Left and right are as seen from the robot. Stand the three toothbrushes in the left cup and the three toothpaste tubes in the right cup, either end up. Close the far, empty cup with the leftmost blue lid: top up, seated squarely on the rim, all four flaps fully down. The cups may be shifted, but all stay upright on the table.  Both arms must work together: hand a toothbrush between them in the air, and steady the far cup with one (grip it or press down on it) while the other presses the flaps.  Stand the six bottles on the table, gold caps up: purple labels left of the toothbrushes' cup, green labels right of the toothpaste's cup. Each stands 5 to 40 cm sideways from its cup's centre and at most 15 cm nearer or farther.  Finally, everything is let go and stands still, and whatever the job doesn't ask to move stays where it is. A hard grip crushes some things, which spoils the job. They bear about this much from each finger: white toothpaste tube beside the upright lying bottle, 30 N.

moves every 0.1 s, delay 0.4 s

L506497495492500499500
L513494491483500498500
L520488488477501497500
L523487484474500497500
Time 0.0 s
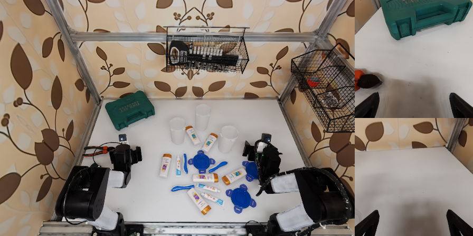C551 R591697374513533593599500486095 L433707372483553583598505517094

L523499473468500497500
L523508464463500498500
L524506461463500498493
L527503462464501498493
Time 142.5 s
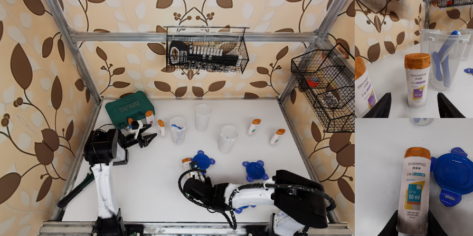C551 R511710334473569567593502536037 L465699394587499549549500413062

R494506502502500501500
R494501501502500501500
R498499500501500500514
R500498499501500499511
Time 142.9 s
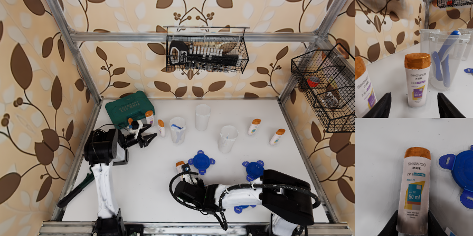C551 R506714332474572565593499538037 L465699394587499549549500413062

R502498497499499497519
R503498496498499496511
R502498498491498494507
R500497500484498492500
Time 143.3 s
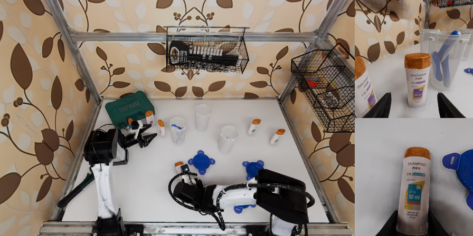C551 R504715332473571565593500538045 L465699394587499549549500413062

R498496503478497490500
R499496506476498489500
R502501503475497487500
R506505498474496485500
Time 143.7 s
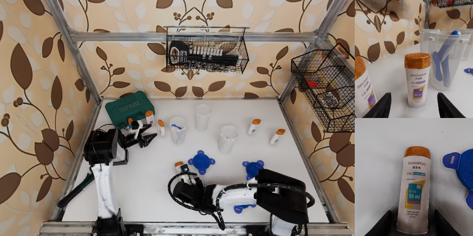C551 R504714332474573563593500538059 L465699394587499549549500413062

R507505497473496485500
R507503497473496485500
R507501497473496486500
R508500496473495486500
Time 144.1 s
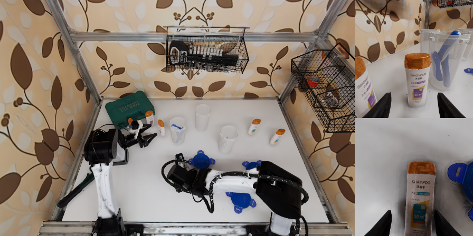C551 R500711338479585549593503536059 L465699394587499549549500413062

R510500491479495489500
R511499490480495489500
R511498489481496490500
R507497493481496490500
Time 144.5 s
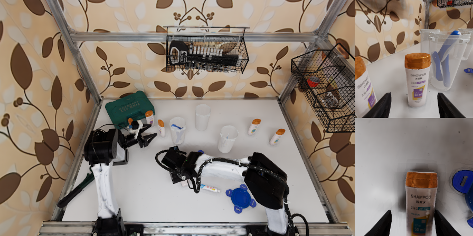C551 R498711342487595529594502535059 L465699394587499550550500413062

R508497494481497491500
R511497494480497490500
R511496493479497490500
R512496490483497491500
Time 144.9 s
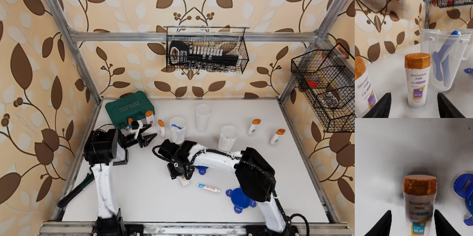C551 R498711343493599514593501536059 L465699394587499550550500413062

R514496486487497493500
R516496483490497494500
R512495487493497495500
R509495489494497496500
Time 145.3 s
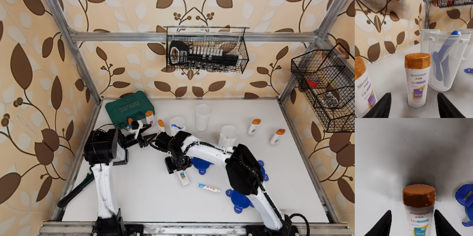C551 R496711347498600501593502536059 L465699394587499550550500413062

R508495491495497497500
R507496493496498498500
R505497495497499498500
R503498496
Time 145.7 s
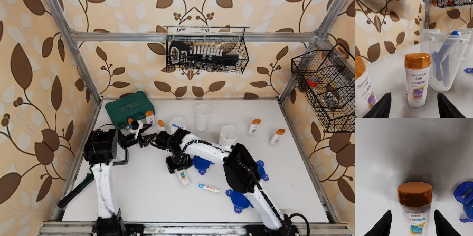C551 R498711345501600496593500536059 L465699394587499550550500413062

R501498498
hold
hold
hold
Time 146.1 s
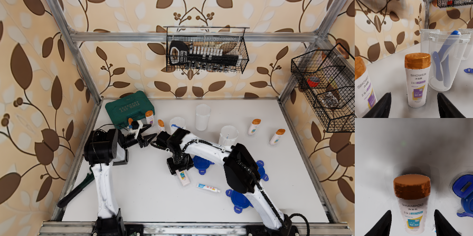C551 R500710343504600492592499538059 L465699394587499550550500413062

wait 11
R497508503501497501500
R494517506501495502500
R496520504501496501500
R500521500499497500500
R504519497498498498494 L501499499
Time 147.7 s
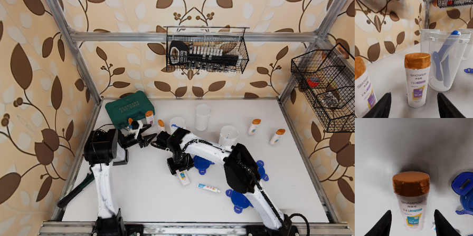C551 R500710343504600492592499538059 L465699394587499550550500413062

R505517496498498498494 L503498496
R505514496498498498488 L506494493499499501494
R506512496498498497488 L508489492500499501494
R509510494497499496488 L506484492501498503495
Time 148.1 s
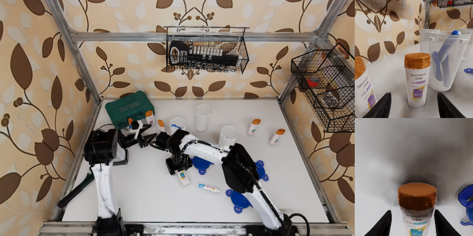C551 R498713345502600494592501540058 L465699394587499550550500413062

R511509493497499495488 L502485493501498504500
R504496500501498498488 L498488492497495509494
R498484507504498501488 L496491491494492512494
R494477511506498503494 L496493491492492513495
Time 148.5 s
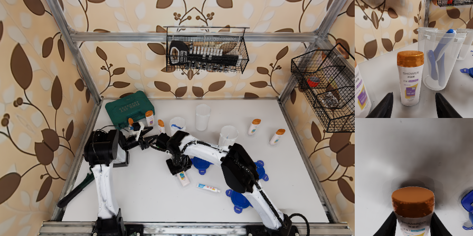C551 R498715344502600493591501540043 L467699391587501550550497413056

R498469511513497507494 L504490491488491515500
R506466508519497509494 L510492490483491516500
R519459506523496511504 L521488489480491516494
R520449511528495515500 L526484491479491516494
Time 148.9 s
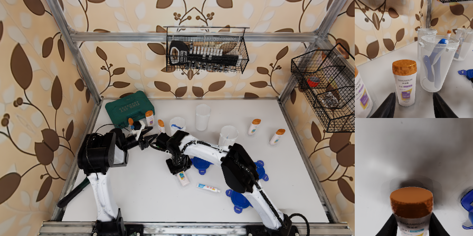C551 R497714345501600494591501541041 L467693388584508554554499416050

R522445517531494518500 L528483496479490517493
R527448519531494518500 L528481499480489518500
R530455520529494516500 L521487498482489518500
R530459523527494515500 L514493497484489517500
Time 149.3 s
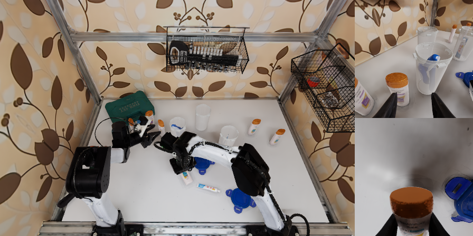C551 R502708345496600505591501542041 L473684385577525558560499420044

R526463522525494513500 L506499497485489515500
R525464519523493514500 L502502498486489514500
R526463516523492515500 L501499499487490514500
R524464513521492515500 L500499500489491512500
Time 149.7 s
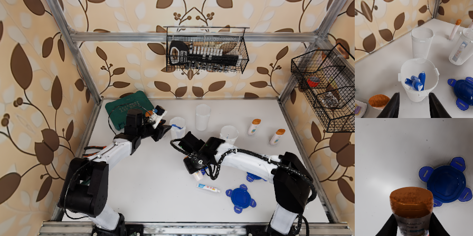C551 R514696345481594527588504548041 L486674385569544558565499424039

R521464514520493513500 L498503501491493509500
R518466515520493512500 L496509501493495505500
R519470515519494510500 L495511501494497503500
R522471514519494510500 L498506502497498501500
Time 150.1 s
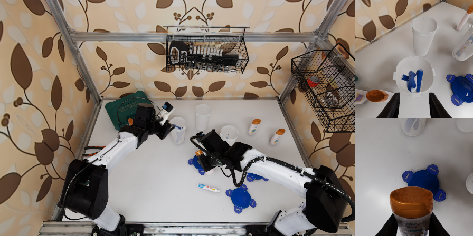C551 R526689349470586541586505551041 L489673384557559557571500429039

R522470514520494510500 L499502504
R522469515521494510500 L500501504
R521469514521493509500 L501500504
R520469514522493509500 L501498503
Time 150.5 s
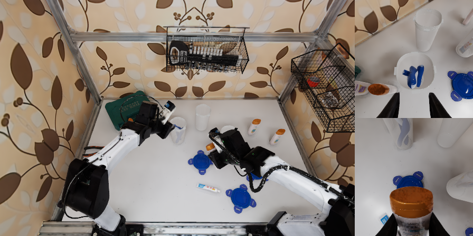C551 R535683352462577552584505554041 L488674383551566556574500432039

R523468516523493510500 L501497503
R526468517524493511500 L500497502
R525467517525493511500
R524467518526492512500
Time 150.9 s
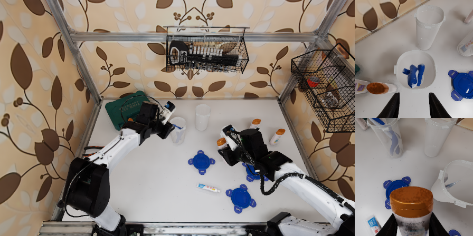C551 R546678356457567560584504555041 L488675383550567555574500433039

R523467518528491512500
R517468516526491511500
R515471517527491511500
R516475520528490513500
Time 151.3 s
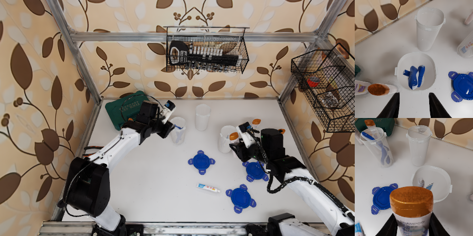C551 R558675362453554569584505554041 L488674384550566556574500433039

R519482523531491512500
R523484525534493511500
R515486525531495506500
R511484526528496501500
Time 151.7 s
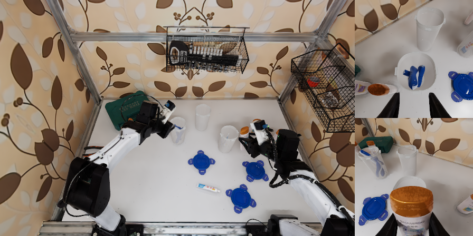C551 R568672368446537576583506555041 L488674384550566556574500433039

R510486527524498498500
R507481518520498497500
R504488516517499497500
R501498513514499498500
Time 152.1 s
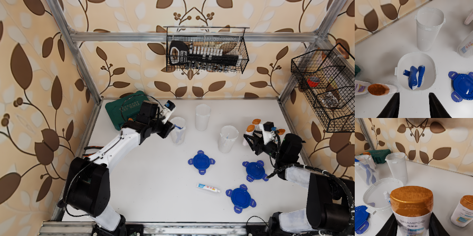C551 R576680377443519580582508557041 L488674384550566556574500433039

R500514514510499498500
R500512511508499499500
R500507508509499499500
R499500506511499498500
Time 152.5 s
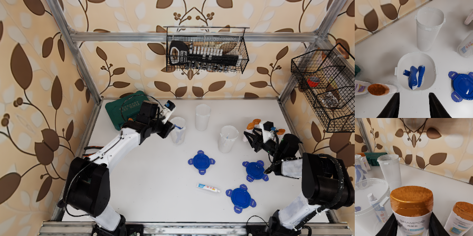C551 R579684384442512581582503558041 L488674384550566556574500433039

R499502504511499498500
R498503502509499499500
R498500502509499499500
R498496502509499499500
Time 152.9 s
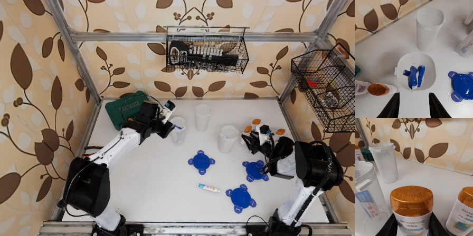C551 R579695387442514581582504558041 L488674384550566556574500433039

R498499500506499499500
R498502499504500499500
R498505498
R498508498
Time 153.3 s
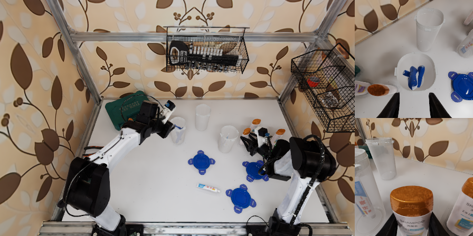C551 R579699388442511581581502558041 L488674384550566556574500433039

R498511498500500500500
R498512497
R498512497497500501500
R498512497496500501500
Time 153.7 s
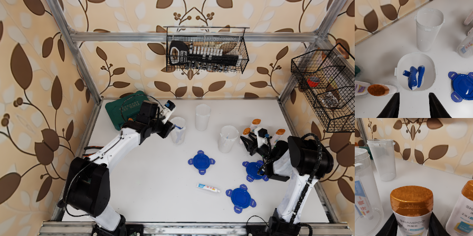C551 R579699388442508581581499559041 L488674384551566556574500433039

R498512497495501501500
R499512496495501501500
R499512496495501501500
R498512496495501501500
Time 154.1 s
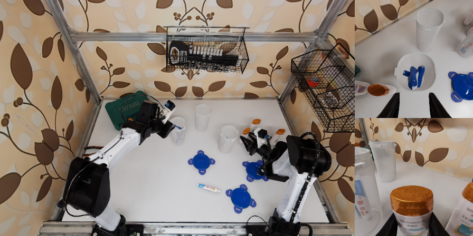C551 R579699388441505581581496559041 L488674384551566556574500433039

R499512496495501501500
R499512496495501501500
R499512496495501501500
R499511497495501501514 L505505506499502501494
R499510497495501501509 L511510512498504502494
R498505496495500501518 L513513515498504502493
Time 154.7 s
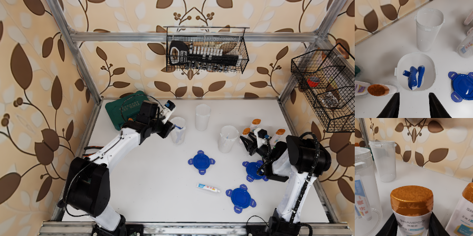C551 R579699388441505581581496559041 L488674384551566556574500433039

R499489499501499500511 L512513513499503501495
R504477495505499499507 L510510507
R508471490508499498500 L509505505
R510466488510499498500 L507505503
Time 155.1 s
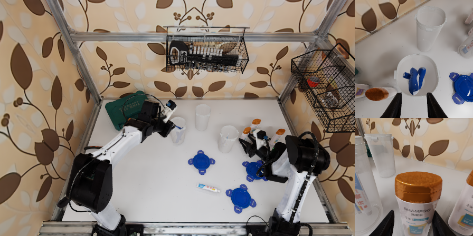C551 R579704387442511581582502558053 L490677387551567554574499432033

R509466493511498498500 L505503502
R507467494511498497500 L503502501
R504469494511497497500 L502502500
R504469493511497497500 L502502499
